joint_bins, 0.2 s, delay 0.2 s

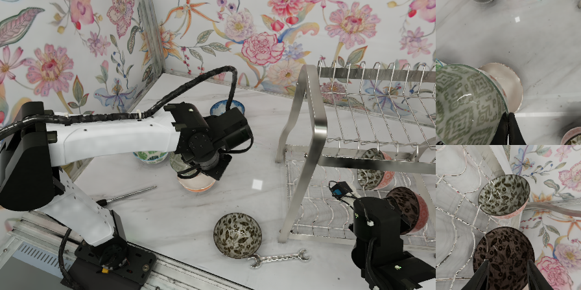R joints 34 55 15 7 48 -48, 282 -266 133, 88 -29 -37, 24 -39 89, 41. L joints -44 82 63 -56 -24 -30, 258 151 143, 44 14 -89, -15 -96 -22, 4. Camera -130 -29 717, 60 24 -76, 34 -94 -2

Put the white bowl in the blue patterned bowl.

128 127 127 128 128 128 114 128 128 128 128 128 128 0
